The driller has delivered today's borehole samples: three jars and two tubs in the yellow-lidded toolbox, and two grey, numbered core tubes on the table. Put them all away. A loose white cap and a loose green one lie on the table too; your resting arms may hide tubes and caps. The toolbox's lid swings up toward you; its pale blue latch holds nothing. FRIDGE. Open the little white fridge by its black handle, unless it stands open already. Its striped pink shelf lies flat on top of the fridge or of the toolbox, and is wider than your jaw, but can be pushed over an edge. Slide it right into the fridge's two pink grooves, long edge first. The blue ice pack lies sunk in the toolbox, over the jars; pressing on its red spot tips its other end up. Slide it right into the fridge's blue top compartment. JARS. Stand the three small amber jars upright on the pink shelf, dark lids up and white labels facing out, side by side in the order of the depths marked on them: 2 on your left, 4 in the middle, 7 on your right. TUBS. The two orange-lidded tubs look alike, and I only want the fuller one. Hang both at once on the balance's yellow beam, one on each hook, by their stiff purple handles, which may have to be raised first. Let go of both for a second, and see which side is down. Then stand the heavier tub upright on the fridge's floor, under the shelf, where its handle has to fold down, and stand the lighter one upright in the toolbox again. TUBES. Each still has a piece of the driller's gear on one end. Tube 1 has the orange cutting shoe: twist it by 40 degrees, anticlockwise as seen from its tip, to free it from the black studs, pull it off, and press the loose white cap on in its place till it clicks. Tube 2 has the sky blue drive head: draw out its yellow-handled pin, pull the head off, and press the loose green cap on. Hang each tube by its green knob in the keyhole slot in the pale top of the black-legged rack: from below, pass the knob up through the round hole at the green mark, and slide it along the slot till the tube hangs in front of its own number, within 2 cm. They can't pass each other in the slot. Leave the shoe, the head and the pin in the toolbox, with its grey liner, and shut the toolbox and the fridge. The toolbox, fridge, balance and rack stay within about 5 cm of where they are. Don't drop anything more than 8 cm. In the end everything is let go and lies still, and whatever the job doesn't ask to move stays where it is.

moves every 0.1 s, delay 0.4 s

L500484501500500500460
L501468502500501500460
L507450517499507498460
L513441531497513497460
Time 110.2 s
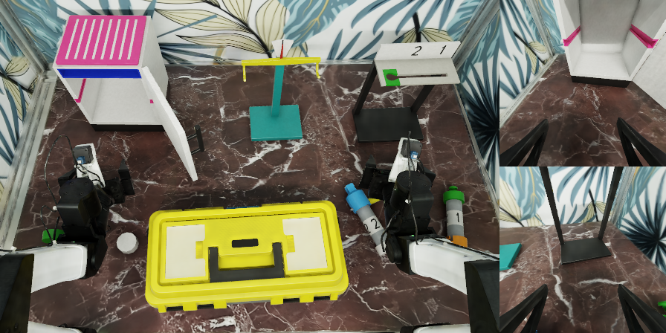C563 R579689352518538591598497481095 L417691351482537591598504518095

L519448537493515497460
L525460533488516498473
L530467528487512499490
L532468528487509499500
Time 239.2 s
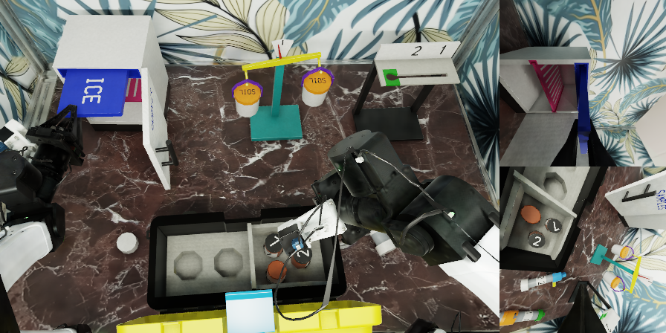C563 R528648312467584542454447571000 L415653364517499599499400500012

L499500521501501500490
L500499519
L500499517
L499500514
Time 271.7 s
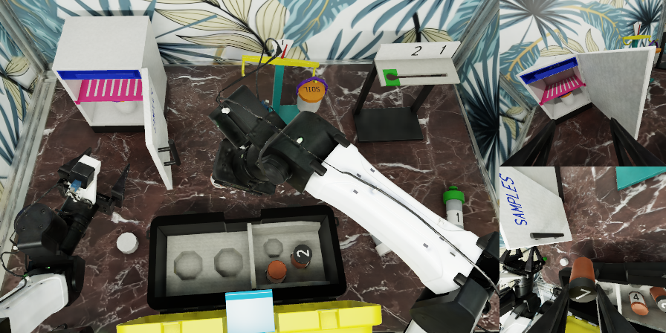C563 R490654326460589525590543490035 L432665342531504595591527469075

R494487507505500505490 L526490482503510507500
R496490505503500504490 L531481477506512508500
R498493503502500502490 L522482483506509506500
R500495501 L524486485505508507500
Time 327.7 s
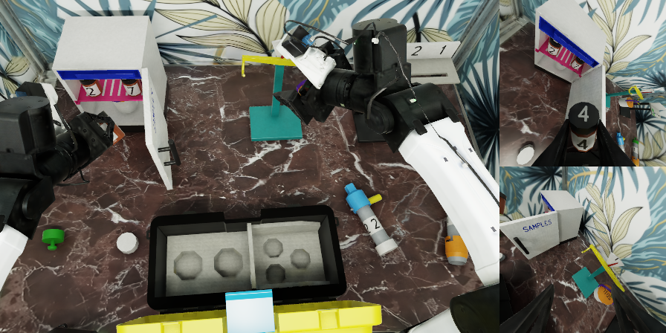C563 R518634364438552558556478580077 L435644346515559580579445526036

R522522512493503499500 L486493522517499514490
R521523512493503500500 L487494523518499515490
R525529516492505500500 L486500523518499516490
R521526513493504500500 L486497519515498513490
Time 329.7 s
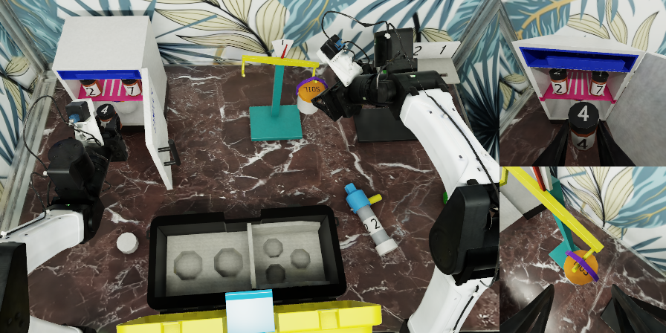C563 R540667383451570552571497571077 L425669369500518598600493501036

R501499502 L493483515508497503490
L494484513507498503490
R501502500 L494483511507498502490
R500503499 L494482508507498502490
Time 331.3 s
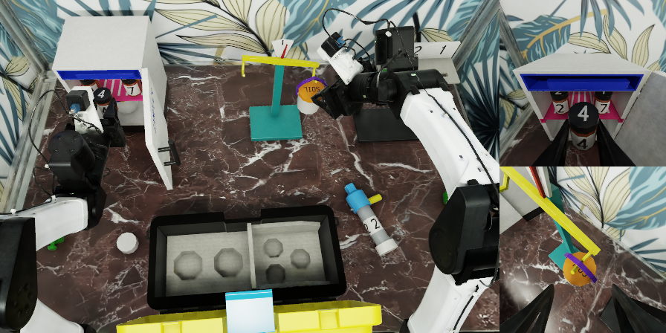C563 R540666384451570553571497570077 L423664376498507600600498502036

hold
R496507501498499500500 L500502506
R492513503 L500502512
R490517506497498500500 L500503517
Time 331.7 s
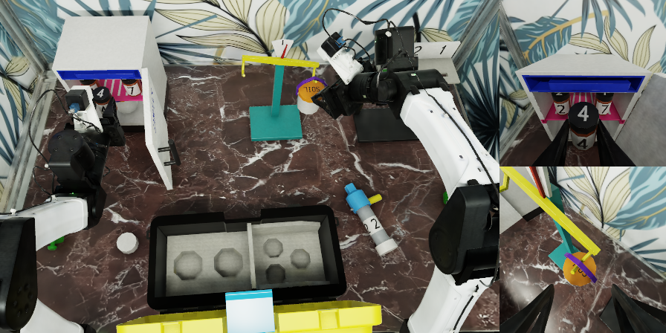C563 R540666384451570553571497570077 L423664376498507600600498502036

R487515509 L499505517500500500490
R484510511500497500500 L499506518
R483506512501497500500 L499506519
R484503513502497500500 L499504520501500500490
R487502512 L499504518
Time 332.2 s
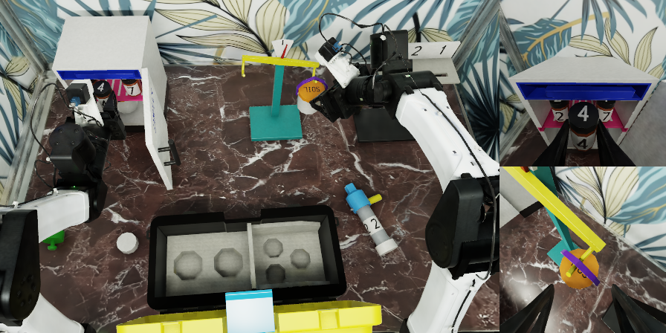C563 R540672384451572549571500571077 L423663380498506600600498502036

R488502510501498500500 L499506515
R491498507 L498507512
R493495504 L498507509
R495493501 L498508508
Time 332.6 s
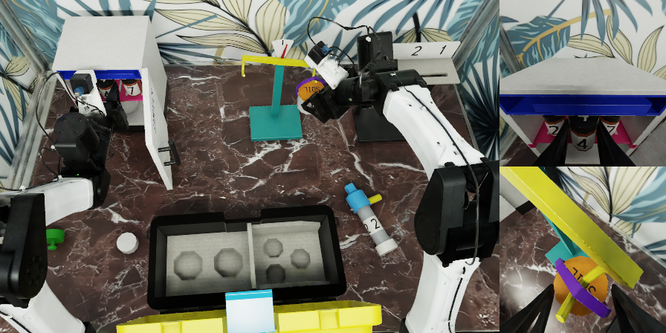C563 R536678387451574546569501572077 L423664387498505600600498502036

R495493501 L498507505
R495493501 L498507503499500500490
R495493501 L498508502498500500490
R496494501 L498509502
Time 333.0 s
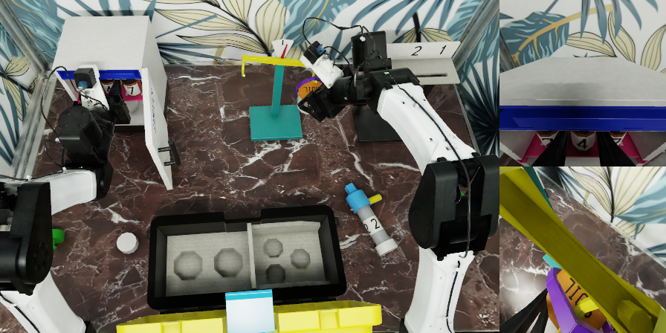C563 R535679389450574546569501573077 L423666391498505600600498502036

R497496500 L499508501
L498507500
L498505500
L498505500
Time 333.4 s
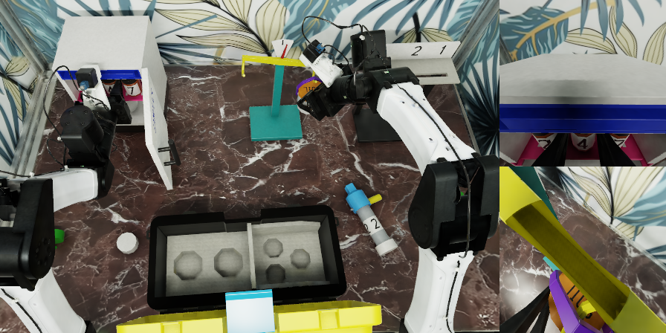C563 R534678390450573546568500573077 L423667392498506600600498502036

L498505500
L498505500
L498505500
L499503500
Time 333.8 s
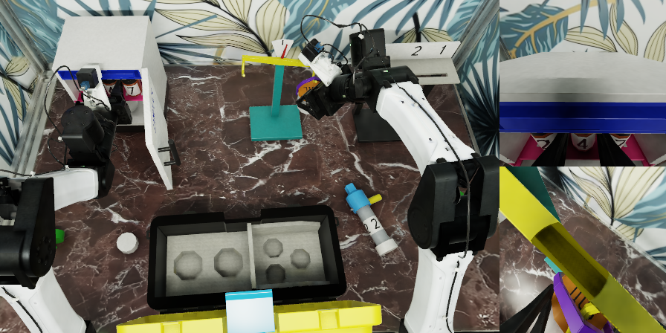C563 R533678390450573546568500573077 L423668392498506600600499502036

L499503500
L500503500
L500503500
L500503500
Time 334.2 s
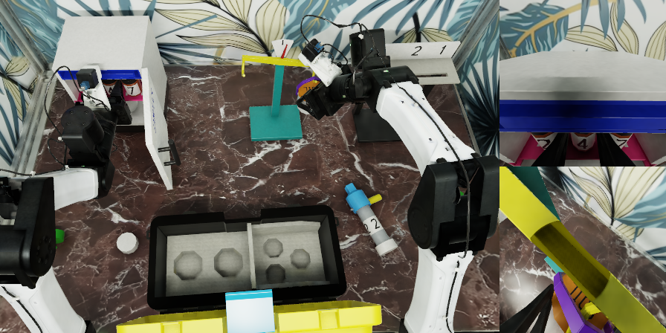C563 R533678389450573546568500573077 L423668392497506600600499503036

L500503500
L500503500
L500503500
L500503500
L500503500
R500500500501500500476 L500503500499500500514
R500500500501500500476 L500503500499500500506
R500500500501500500487 L500502499
R500500500501500500493
R500500500500500500493
R500500500500500500493
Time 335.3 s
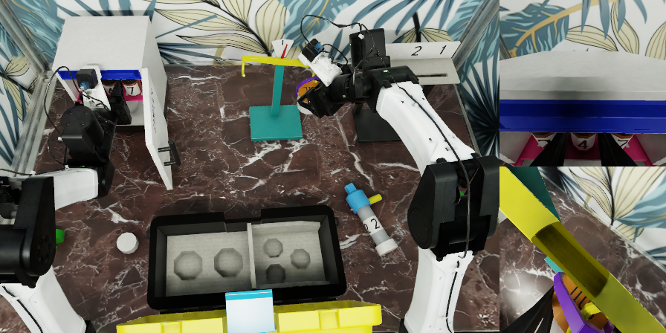C563 R533678389450573546568500573063 L422669392497506600600499503042

hold
L500498499
L500498499
L500497490
L500497481499500500500
R501493500502500501490 L501496469
R502487500503500501490 L501489465500500500500
R502486500503500501504 L501486473
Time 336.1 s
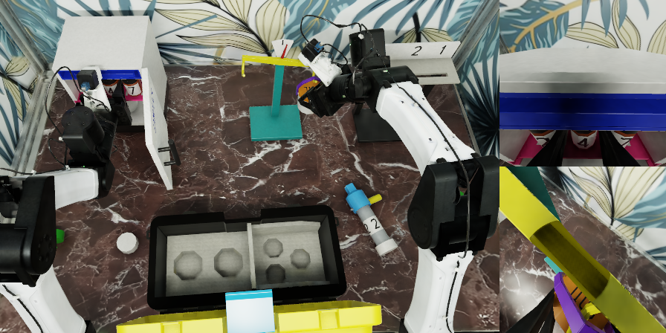C563 R533678389450573546568500573060 L422670392497508600600499503042

R502483499503500501500 L501487477
R503480499504500501490 L502492479
R503477499505500501490 L502496477500501500500
R503476498505500501504 L502493481
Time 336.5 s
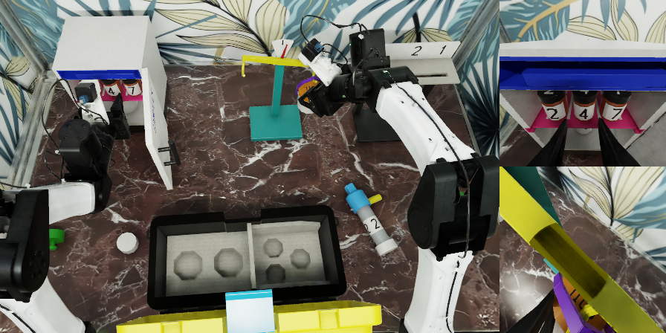C563 R533678390450573547568500573060 L422671383497511599600499503042

R503474499505500501500 L502491484
R503475500505500501490 L502493489
R504473500506501501490 L502495493
R504471500506501501504 L502494496
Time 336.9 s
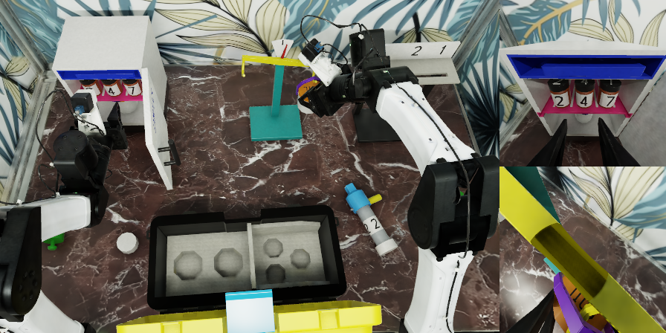C563 R533677390450573547568500573060 L422670377497512599600499503042

R504468500507501502500 L501494497
R504468500507500502490 L502494497
R504470500506500502490 L502494497
R504474500505500502504 L502494497
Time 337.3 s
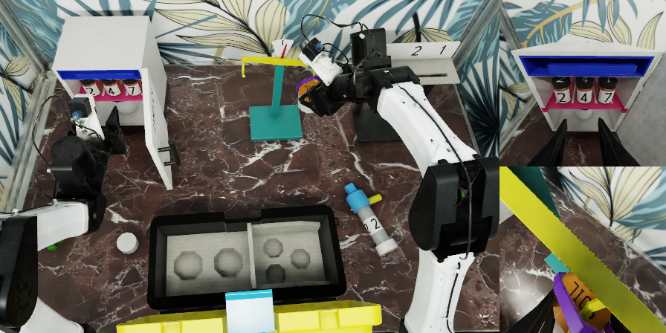C563 R534676389450573547568499573060 L422670374497512599600499503042

R504477501505500501500 L501495498
R503477500505500501490 L501497499
R503477500505500502490 L501498500
R504477501505500502504
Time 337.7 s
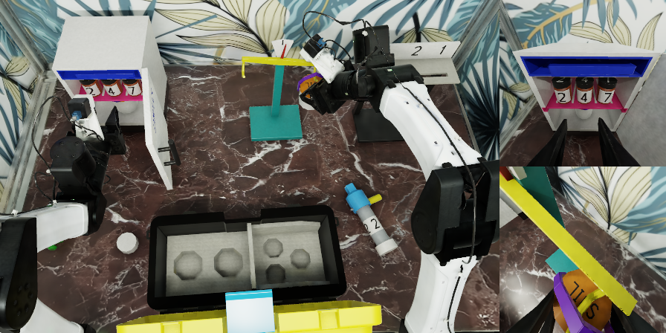C563 R534673389450571549568498573060 L422669374497512599600499503042

R502479500504500501500
R500486500503500501490
R500493501
R500498501500500501504
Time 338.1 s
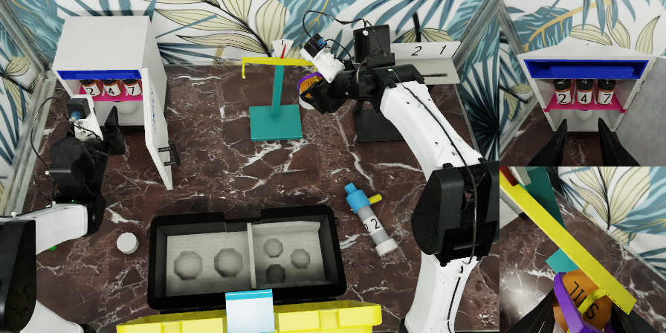C563 R534672389450571550568497573060 L422668373497511599600499503042

R500498501
R500498501500500501490
hold
R500500501500500500504
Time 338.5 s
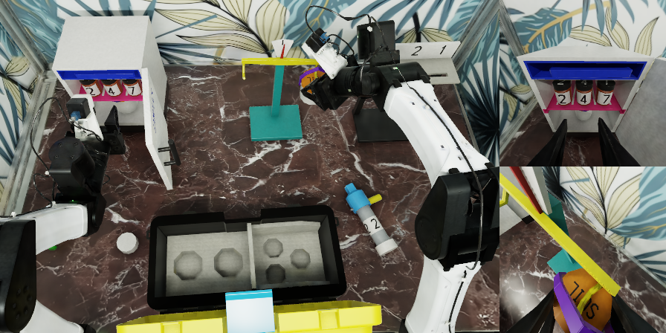C563 R534668389449569552568495573060 L422668373498510599600499503042

hold
R501502500500500500490
R501503500
R501503500499500500504
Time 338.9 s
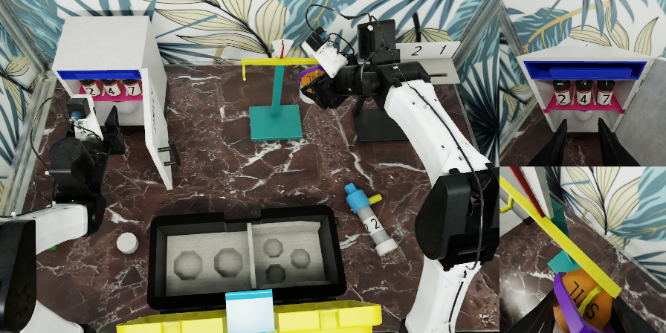C563 R534667389449568552568495573060 L423668373498510599600499503042

R501503500
R500503500499500500490
R500503500
R500503500500500500504
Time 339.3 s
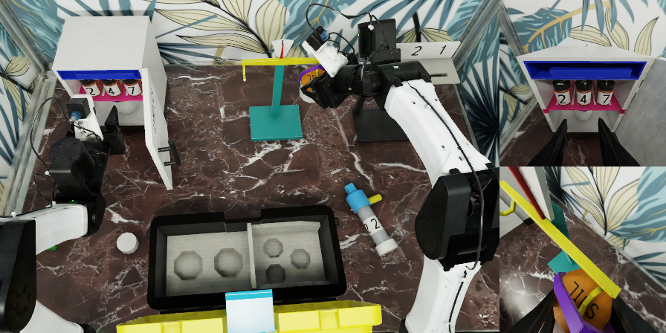C563 R534667389449568552568495573060 L423668373498510599600499503042

R500503494499500500500 L498493487499500500460
R501503487498500499490 L495486475498501501460
R501503488 L495486477498501501481
R501499482498500499504 L504479483495503502500
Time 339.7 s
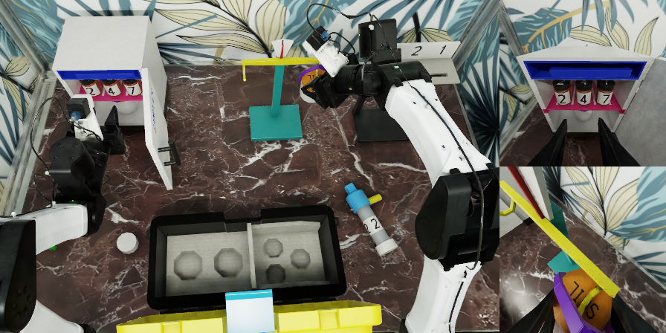C563 R534667389449568552568495573060 L423668373498510599600499503042

R500497477499499500500 L515483487490506504500
R501498470498499499490 L523482486486508506500
R498496465498497500490 L528474487486509506500
R495494463499495500504 L530475487485509507500
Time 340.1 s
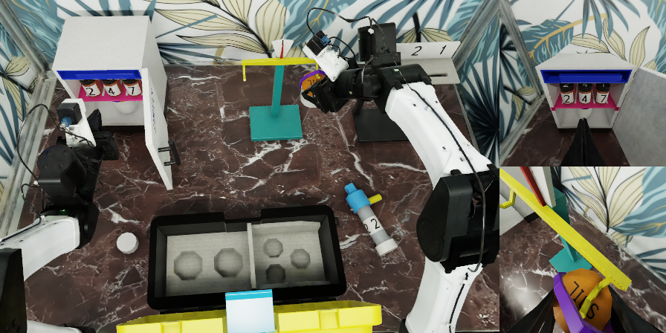C563 R534668387449570550568497573060 L422662367498508600600499502000

R494495459499494501500 L528482485482509507500
R491494456500490501490 L530490487480508506500
R486493453501487502490 L532494488479506505500
R483492451502485502504 L535495489479505505500
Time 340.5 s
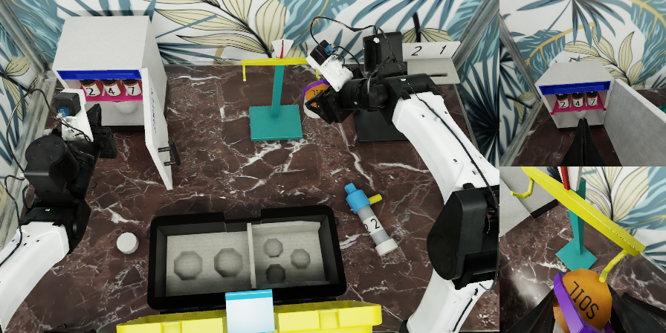C563 R536668379449571548568499573060 L428650363505514599600504495000

R484496461501487502500 L523501491482502504500
R484496461501487501490 L521505495482499503500
R484497459502486501490 L525510499480497502500
R484498451501484501504 L533509502479497501500
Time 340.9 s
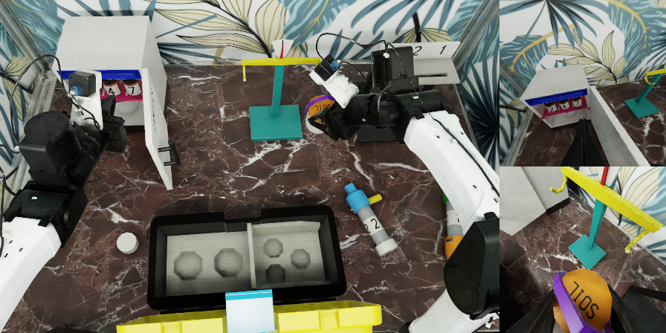C563 R535664366445570545563500577060 L440641360514526595598507483000

R486498460501487501500 L525508500483497500500
R487496460502487502490 L520510496483496500500
R486498457503486501490 L520513493482497499500
R485498450503484501504 L526511494482499499500
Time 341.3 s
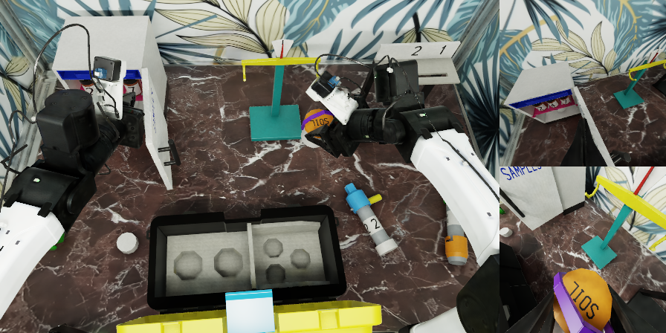C563 R532661355439568541555499584060 L450638359518539590597508477000

R486497460503487501500 L522510494485499499500
R487496461504487501490 L512515494487498500500
R488498459505486501490 L505519494488498500500
R487498452506485500504 L505520495488498501500
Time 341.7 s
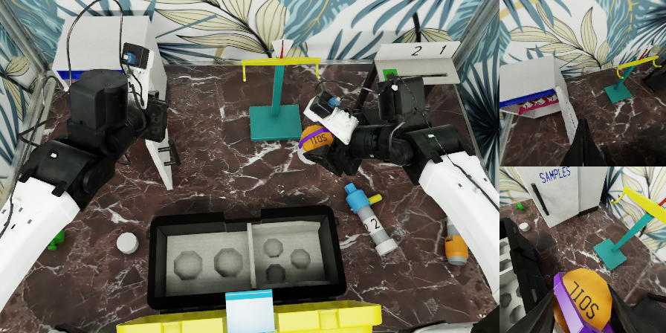C563 R529658344433565537545496589060 L460638359520551584597503475000

R489498461504487500500 L506514497490499500500
R489498461505487500490 L505512499492499500500
R489501460505486500490 L501511500494498500500
R488503452506485500504 L500512500495498501500
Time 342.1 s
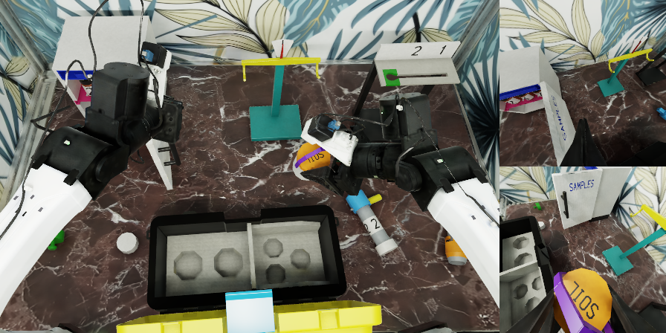C563 R526654333428561533535490593060 L465641357521559578596500474000

R490502463504488500500 L500511501495498501500
R489508463505487499490 L499514501495498501500
R488516463505485497490 L498517502494498502500
R487522459505484497504 L497517502494497502500
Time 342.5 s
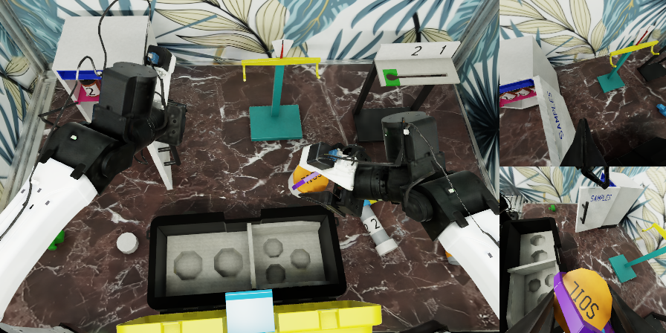C563 R523651321424558530524483595060 L466644357521563575597499474000

R487525461506483496500 L497520501493497502500
R488529464506484496490 L496521501493497502500
R488532468506484495490 L496521501493497502500
R489538479501488493504 L494525501492497502500
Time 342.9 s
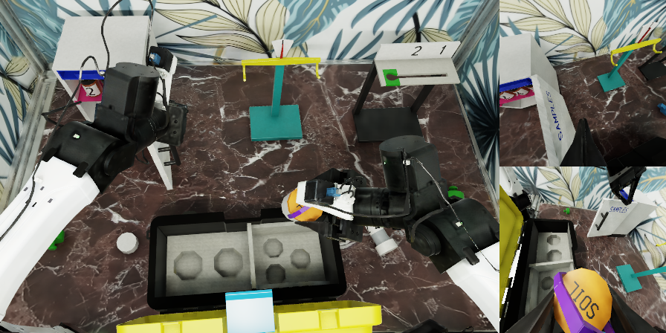C563 R520650309420556523512476596060 L466646357520564574597499474000

R491540489498491492500 L493528501491497503500
R494533497497495493490 L493525501492497503500
R496534500495497492490 L494519500494497502500
R497531501494498493504 L495515499495497501500
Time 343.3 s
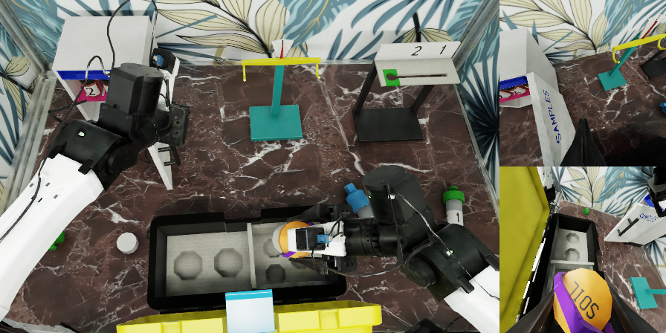C563 R517658296419557512494473596060 L466648358520566572597500474000

R496532501493498493500 L496513499495498501500
R498527500495499494490 L496511500496498501500
R499524499495499495490 L496510500496497501500
R499521498496499495504 L496509500496498501500
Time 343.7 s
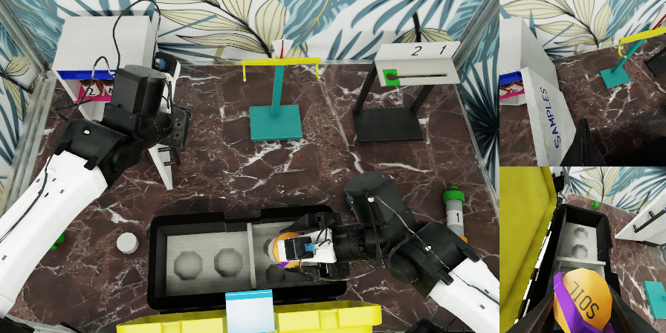C563 R515665295422562505488477597060 L465652358518569570597500475000

R499523498495498495500 L498507499497498501500
R499523498495498494490 L498503499
R499522498495498495490
R499521498495499495504
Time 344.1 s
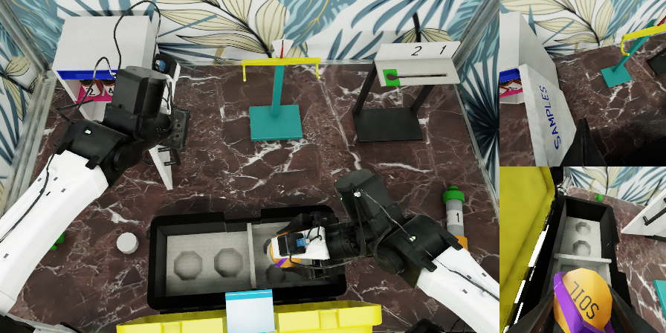C563 R514670296424565502487483598060 L465653358517570569597500476000

R500520498496499495500
R500517497497499496490
R500514497497499497490
R501513496498499497504
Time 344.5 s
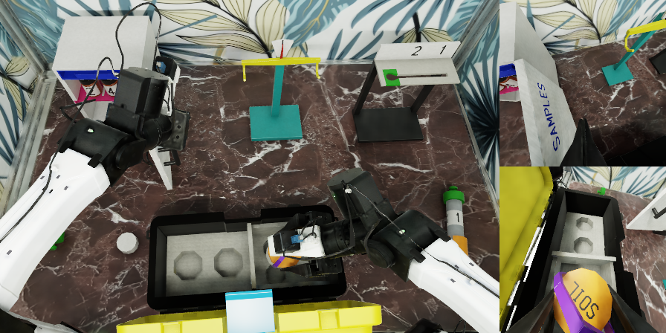C563 R514674297426567499487487598060 L464655358516571568597500477000

R501513496498499497500
R501513496498499497490
R501513496497499497490
R501511496498499497504
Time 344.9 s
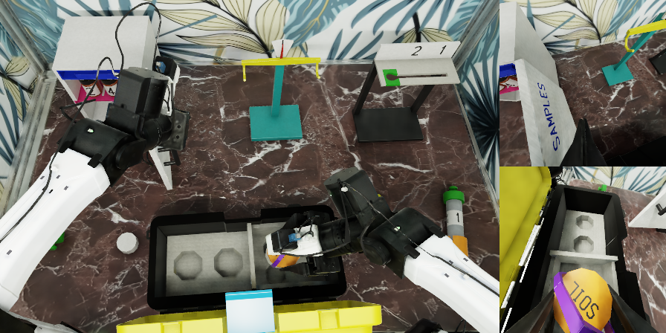C563 R514675297427568498487489598060 L464655358516571568597500477000

R500508497
R500503498500499499490
hold
R500500500500499500504
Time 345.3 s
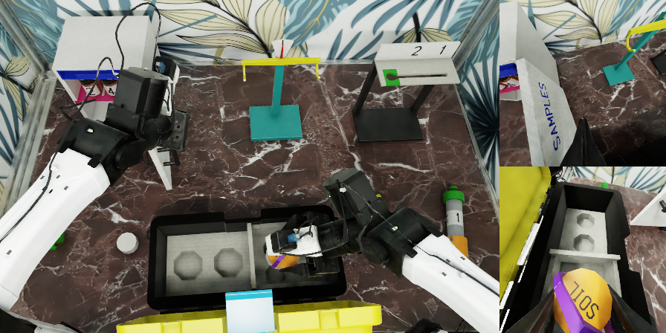C563 R514677297428569497486490599060 L464655358516572568597500478000

hold
R500500500500500500490
hold
R500499500500500500504
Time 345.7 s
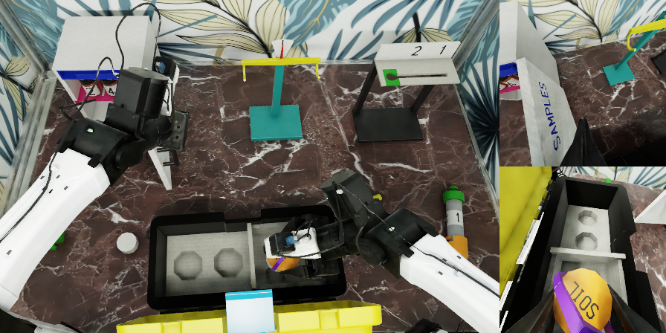C563 R514678296429570496486491599060 L464655358515572568597500478000

R499505500498500499500 L490499498
R498510500495499497490 L479499495500499500500
R497513501494499496490 L468500492500497499500
R497512501494499497504 L460500490501496500500
